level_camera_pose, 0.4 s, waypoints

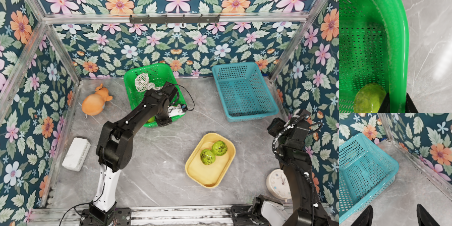R 467 771 419, 32 53 79, 83 25 -50, 57. L -29 871 495, 6 98 18, 30 15 -94, 18. Camera 965, 0 85 53, 100 0 0
R617693355532553579583525450057 L493718374506598518530515406018

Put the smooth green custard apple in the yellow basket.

R617693355532553579583525450058 L501717370506598519537515408012
